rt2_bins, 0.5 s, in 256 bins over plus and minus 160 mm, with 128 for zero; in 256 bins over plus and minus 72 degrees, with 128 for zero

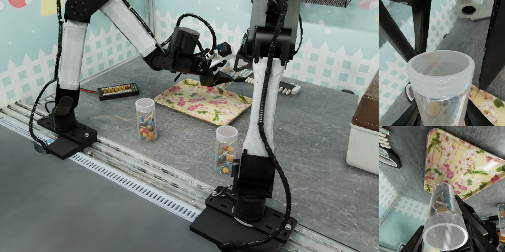R 397 -60 184, 10 59 -80, -92 -24 -29, 55. L 397 -20 138, 77 -54 -33, -63 -57 -53, 52. Camera -550 -517 629, 69 47 -55, 56 -83 0

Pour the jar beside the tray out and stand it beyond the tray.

0 129 126 133 105 87 195 146 129 129 128 127 128 128 145
